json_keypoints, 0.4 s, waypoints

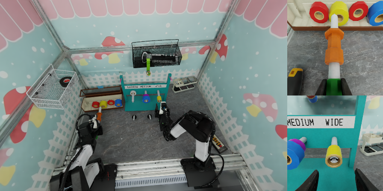R 383 -118 147, 100 -3 0, -3 -100 -1, 58. L 287 358 79, 80 7 -60, 7 -100 -2, 21. Camera -96 34 852, 64 -3 -77, -7 -100 -1
{"right": {"points": [263.1, -113.5, 147.3, 384.3, -78.8, 147.2, 381.7, -156.3, 146.6]}, "left": {"points": [191.0, 349.2, 150.6, 288.3, 337.1, 78.5, 285.4, 377.9, 79.3]}}

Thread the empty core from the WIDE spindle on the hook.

{"right": {"points": [263.0, -114.0, 147.0, 384.1, -78.2, 147.2, 381.8, -156.5, 146.5]}, "left": {"points": [183.0, 343.1, 139.5, 277.8, 337.9, 65.4, 276.5, 357.8, 65.1]}}
